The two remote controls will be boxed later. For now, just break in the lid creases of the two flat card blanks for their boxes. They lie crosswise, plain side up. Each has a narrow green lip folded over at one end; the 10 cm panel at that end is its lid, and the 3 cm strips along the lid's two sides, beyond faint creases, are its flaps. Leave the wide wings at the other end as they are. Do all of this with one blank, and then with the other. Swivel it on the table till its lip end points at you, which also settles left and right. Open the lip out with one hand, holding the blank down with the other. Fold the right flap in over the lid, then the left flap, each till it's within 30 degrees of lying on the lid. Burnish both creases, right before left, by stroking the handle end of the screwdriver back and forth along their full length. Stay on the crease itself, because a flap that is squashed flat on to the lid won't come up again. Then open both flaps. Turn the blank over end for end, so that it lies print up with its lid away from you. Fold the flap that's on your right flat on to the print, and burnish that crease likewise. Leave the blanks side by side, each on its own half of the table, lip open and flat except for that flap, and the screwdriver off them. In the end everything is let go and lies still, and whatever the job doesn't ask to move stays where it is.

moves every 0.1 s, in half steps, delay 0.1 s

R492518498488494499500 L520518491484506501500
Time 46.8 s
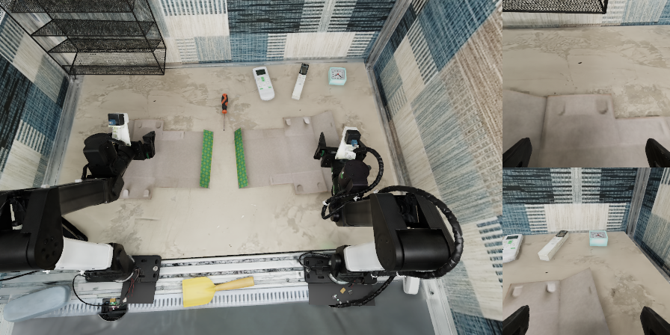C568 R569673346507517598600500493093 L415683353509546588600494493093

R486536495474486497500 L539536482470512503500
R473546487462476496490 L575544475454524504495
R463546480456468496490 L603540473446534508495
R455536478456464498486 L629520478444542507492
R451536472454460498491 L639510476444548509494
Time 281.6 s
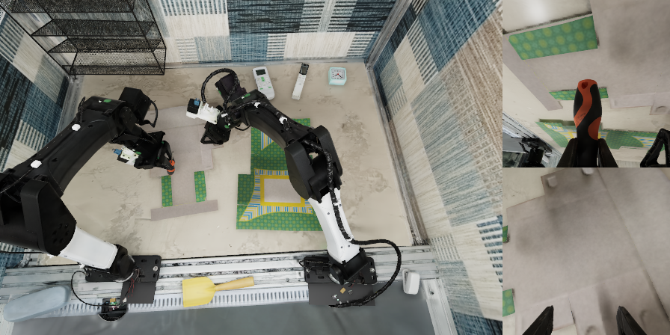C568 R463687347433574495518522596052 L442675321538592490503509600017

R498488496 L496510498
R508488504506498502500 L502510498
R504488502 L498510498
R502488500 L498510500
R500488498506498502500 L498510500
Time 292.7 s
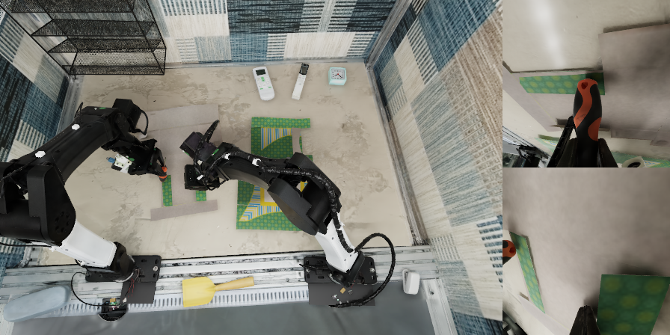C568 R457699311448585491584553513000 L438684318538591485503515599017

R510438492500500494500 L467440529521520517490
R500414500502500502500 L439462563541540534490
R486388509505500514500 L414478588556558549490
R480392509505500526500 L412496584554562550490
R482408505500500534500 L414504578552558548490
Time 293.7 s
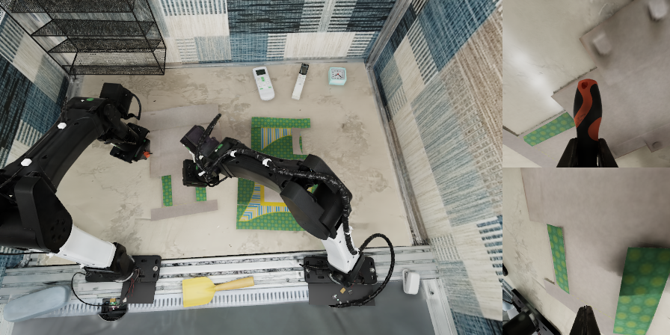C568 R456689311443582491581558512000 L425680331510599505538492592017

R494474500500498506500 L497484514508498500490
R494474500500498506500 L497484514508498500490
R494474500500498506500 L497484514508498500490
R494474500 L497486514508498500490
R496476502 L497486514508498500490
R496478502 L499490512506498500490
R496480502 L500494508
R498484502 L500498506
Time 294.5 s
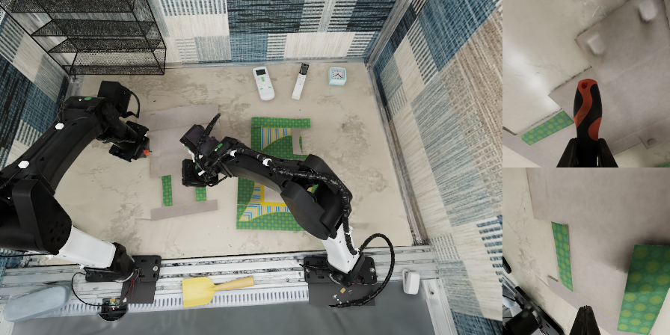C568 R456687311442581489580559512000 L425678332510599508538489592017

R500488502
R500496500
hold
hold
hold
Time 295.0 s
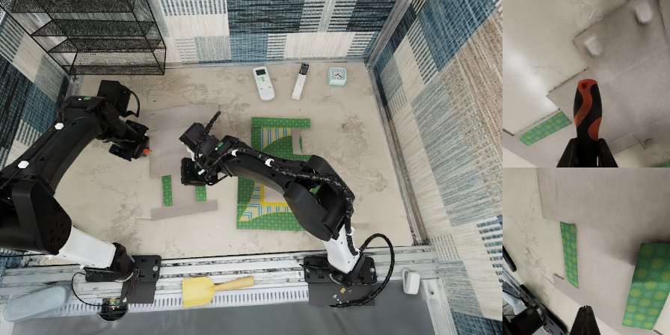C568 R455686311441580490579560513000 L425678332510599508537489592017

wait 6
R498504504498502510500 L464500538525528521490
R496502506497502520500 L428498577550556544490
R496512500495502518500 L412498596564570557490
R498516498495502512500 L407498600565574563490
R488502497500500510500 L416496598563574563490
R486494497500500508500 L421494599563572563490
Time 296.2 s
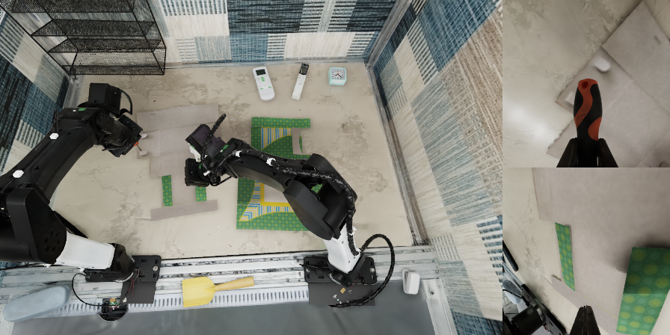C568 R456688311437577489576564511000 L412679344492593537569479569017

R490496496 L431480611569578565490
R492498496 L438464629577582570490
R492498496 L442452624577578566490
R492498496 L449452610575572561490
R492498496 L450482584562556551490
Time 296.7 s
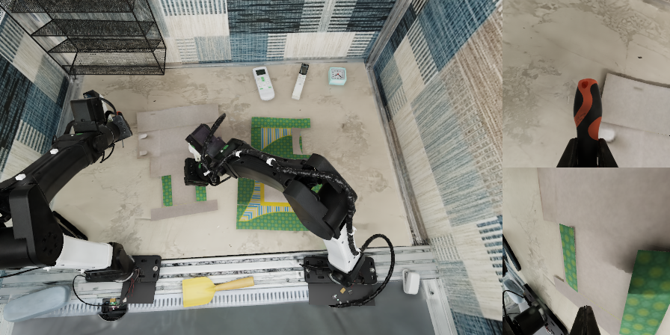C568 R456688311436576489575565512000 L399679359486569571595490528017

R492498496 L453510564552544542490
R494500496 L472556535529526523490
R496502496 L487590511514510509490
R498502494 L506580500504506502490
R500504494 L512562495500506500490
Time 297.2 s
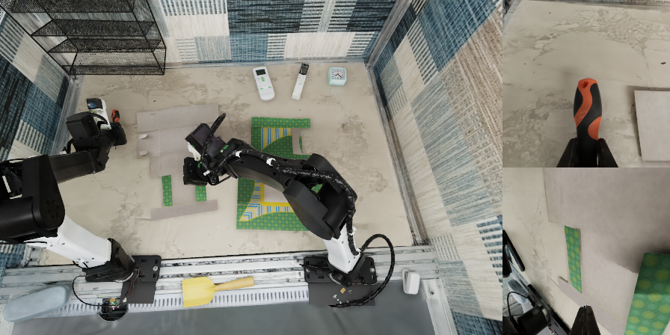C568 R455687312434575489574566511000 L392695362488563577599499516017

R500504494 L510518504506506502490
R500504496 L505494512512506503490
L505490514512506503490
L505490514510506502490
L505492512510506502490
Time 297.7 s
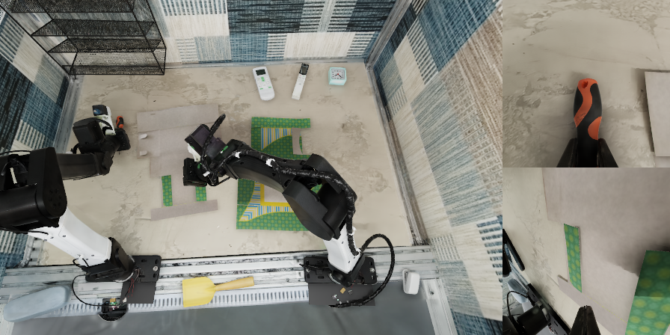C568 R455687311435575489574566511000 L392697362488563577599499516017

L505492512510506502490
L505492512510506502490
L505492512510506502490
L505492512510506502490
L506494510508504502490
L504498506506504502490
L504502502
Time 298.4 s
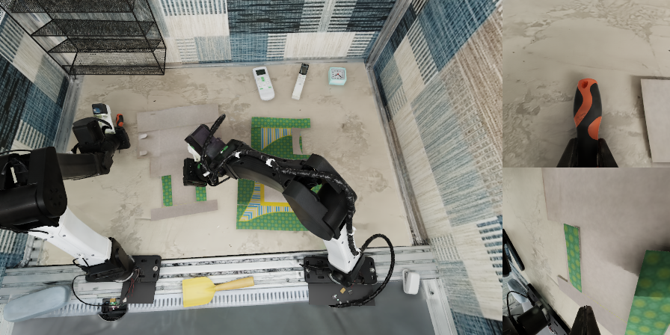C568 R455687311435575489574566511000 L392696363488560579599499515017

L502502498
L502504496
hold
hold
hold
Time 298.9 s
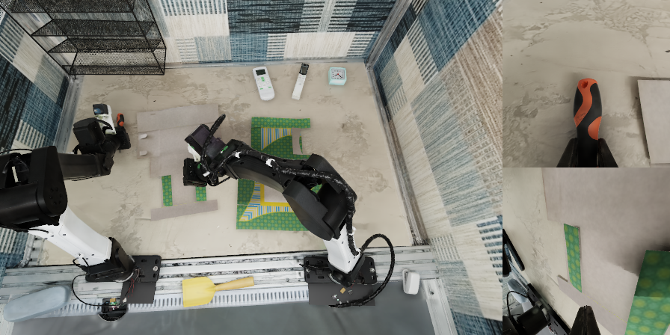C568 R455688311435575489574566511001 L392696363489559580599500514017

hold
R522520495503502480514 L500514496
R542540490504502458508 L502528492496500498490
R568542491509504434519 L502534492
R586532500516504419511 L500530494
R592518510522504409529 L500512500498498500514
R602516513524504401521 L498506500496498500506
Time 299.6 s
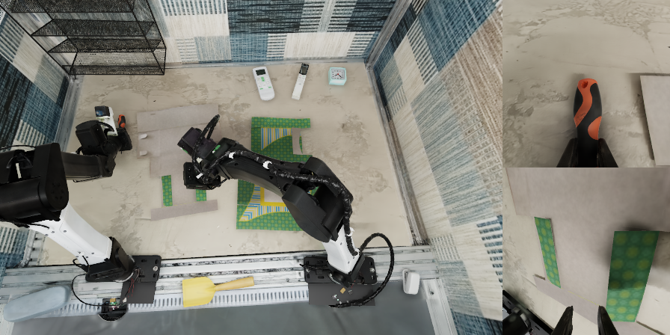C568 R461688310457590495589543513030 L392698364489558581599500514018

R598512510524502401532 L496508490494498498519
R596508508524502403521 L495506486492498498511
R569508513524502419527 L495506474488496497512
R547508518525504433516 L500504464484498495500
R525534519520504455515 L500480456484498495500
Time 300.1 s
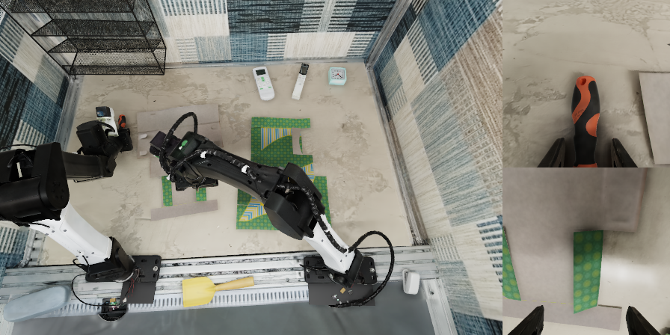C568 R464687312498599511598500518078 L393699362490560579599499513040

R509558516513504469507 L502460450484498493500
R521560513507506476500 L522470445479502485500
R527550513503506484500 L547492440473506477500
R528524511503506488500 L578518411456510462493
R525508513504506490500 L601526384440510449493
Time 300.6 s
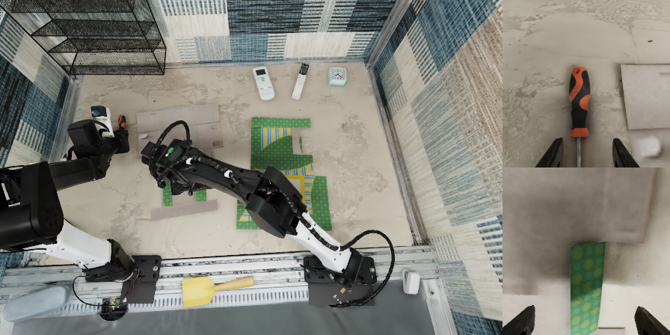C568 R464696312506599512598492518083 L400694353499570572599491509036

R519494515506506492500 L620506367437512441488
R519494515504506492500 L628488360435512435492
R521494515504506492500 L633478358435514433488
R521494515504506492500 L634470360435514433492
R521494515504506492500 L634470362437514433488
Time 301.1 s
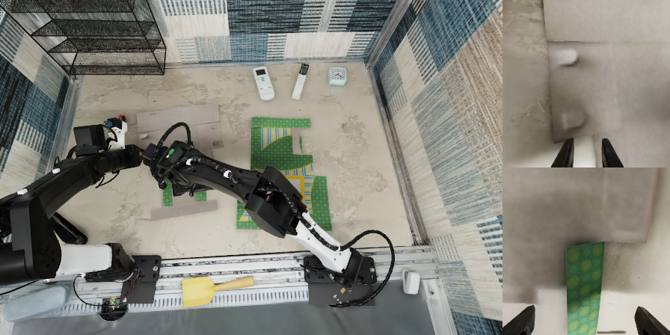C568 R464696312505599512598492518083 L421692334530582548593463505019

R521494515504506490500 L632470362437514435492
R519494513504504492500 L624478369439514439492
R516496511504502492500 L618486379440514443500
R512500507502502494500 L594504404454512456492
R508500504 L572520423465510468495
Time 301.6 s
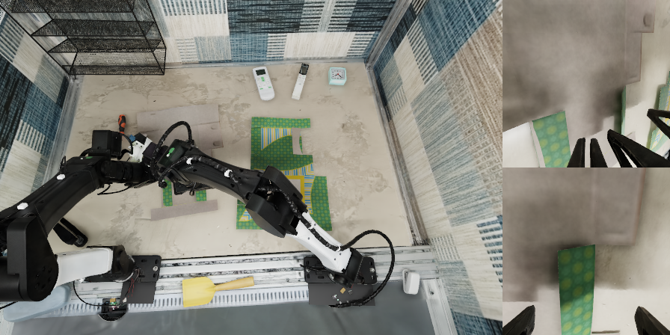C568 R466695313508599514598489516083 L445690315562576518577436507000

L536534446473504483500
L512538466480498493500
R498504500 L501520482486496495500
R498504500 L499502488490496498500
R498504500 L501494488490496496500
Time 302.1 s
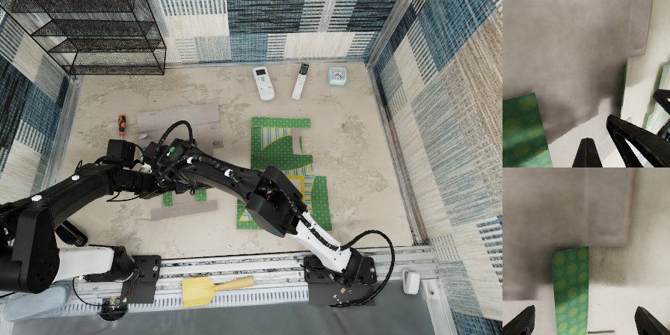C568 R466694314509599514598489516083 L448695311565575513575434509000

R498504498 L501494486488496497500
R498506498 L501494486488496497500
R500504498 L501494486488498497500
R500506498 L501494486488498497500
R500506498 L501494486488498497500
R500506498 L501494486490498498500
R502504498 L500494490492498498500
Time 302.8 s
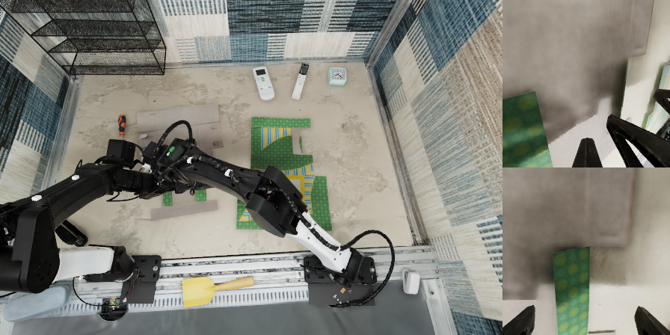C568 R466695314509599514598489516083 L448695310565575512575434511000

L500494492494498498500
L500494496
L500496500
hold
L500496502
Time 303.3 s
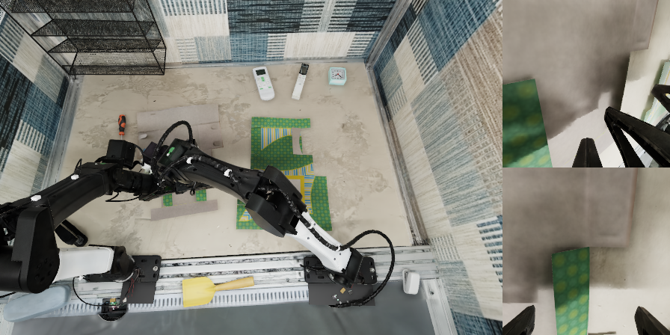C568 R466695314509599514598489516083 L448694309565575509574434514000

hold
hold
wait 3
R504506506 L496518508502500500500
R507512512500504500500 L489532514504500498500
R504516508500502500500 L493540512
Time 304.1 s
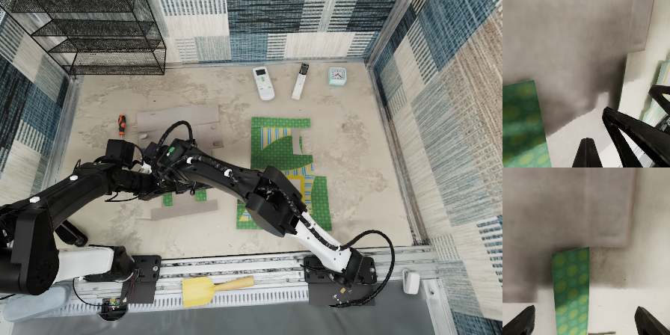C568 R467695314509599514598489515083 L447694310566575512573433514000

R500522500 L500544502502504500500
R498526496 L501546488498506504500
R500528496502498498500 L497548482496504506500
R506526498502500496500 L482558461485502517500
R512524503504500494500 L469566443477502529500
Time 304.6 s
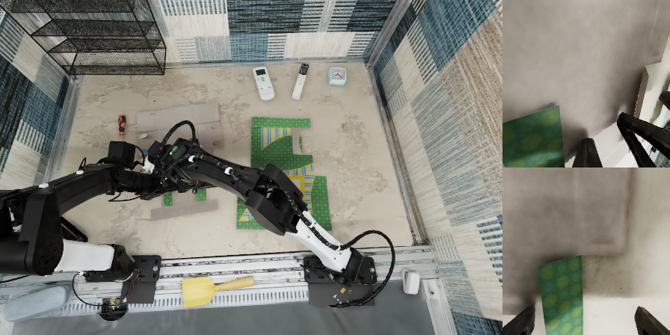C568 R468698315510599514598488514083 L447699312566574512572433515000

R530522503505502488500 L461570432471502533500
R546524504505504480500 L459574422466502535500
R554514506505504476500 L463568434473502533500
R558506509505504470500 L466562444475502529500
R558500505505502470500 L466562444475502529500
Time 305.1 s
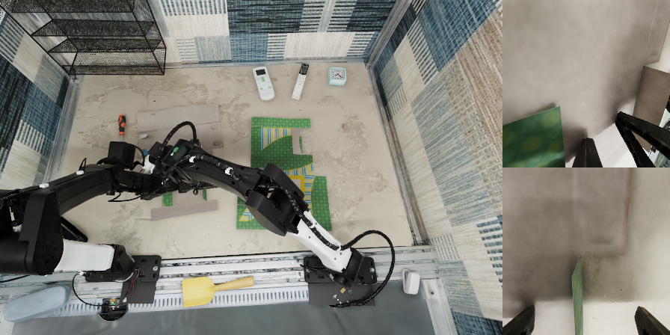C568 R469698315510598515598488513083 L447699312566574512573433515000

R558496501503500470500 L467564442475502529500
R540490496503500476500 L466562444475502531500
R528482493503498480500 L466564444475502531500
R518476497507500484500 L464562444475502531500
R512472503510500490500 L464562444475502531500
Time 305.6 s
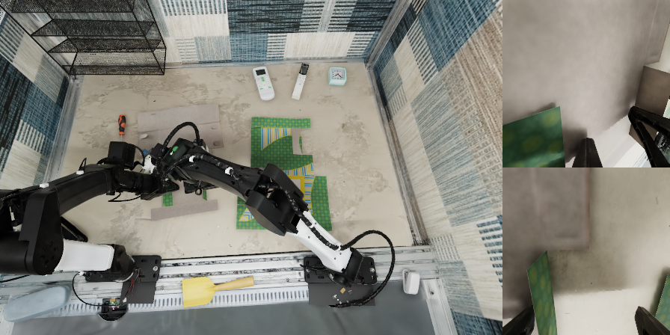C568 R474695315521596516596477512083 L447699312566574512573433515000

R512474503513502489500 L464562444475502531500
R512476503513502489500 L466562444475502529500
R520484501513502485500 L466562444475502531500
R530498499511502480500 L467562442475502531500
R534508500511502480500 L464562444475502531500
